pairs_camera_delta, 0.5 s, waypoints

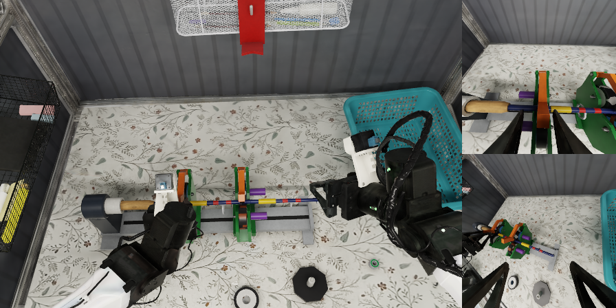R 201 57 729, -45 -21 87, 89 -18 42, 91. L -122 111 827, 0 -42 91, 100 -5 -2, 41. Camera 924, -7 -53 -85

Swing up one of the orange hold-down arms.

L: position x=+5 y=-8 z=-3 rotation rx=+1.1 ry=+1.8 rz=+0.4 grip=-11
